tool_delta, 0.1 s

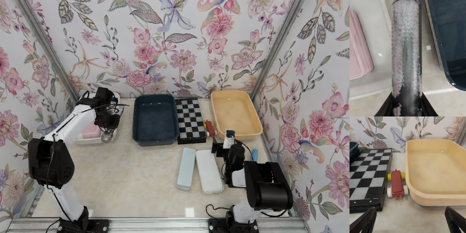R 252 789 512, 0 28 96, 100 -1 1, 94. L -300 733 557, 1 94 34, 99 5 -16, 33. Camera 888, 1 77 64, 100 -1 0

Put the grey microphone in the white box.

R500500500 L522472524505497492467
